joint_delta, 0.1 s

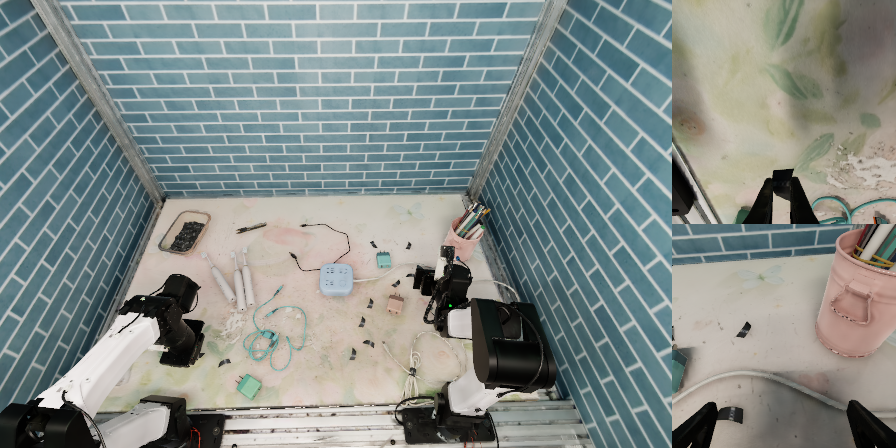R joints -7 90 21 41 -1 1, 377 -348 62, 88 -10 -47, -12 -99 -1, 92. L joints -6 64 39 -63 0 -90, 157 286 64, 3 0 -100, 99 -13 3, 14. Camera -133 -47 881, 65 -2 -76, -3 -100 0

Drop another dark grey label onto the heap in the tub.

L569584639499488723486
